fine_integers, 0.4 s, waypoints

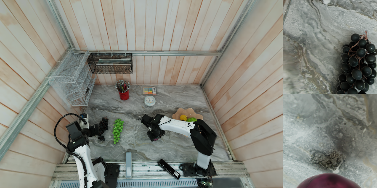R 202 -38 46, -1 -4 -100, 49 -87 3, 56. L 238 404 151, 70 11 -71, 17 -99 1, 91. Camera -91 66 910, 63 -1 -78, -2 -100 0
20166,-3828,4559,30038,7888,-240,5595,23765,40366,15059,-28407,-2445,-11778,9144

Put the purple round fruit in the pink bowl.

20412,-8235,11112,30468,7344,-53,1499,23754,40371,15045,-28383,-2465,-11779,9154
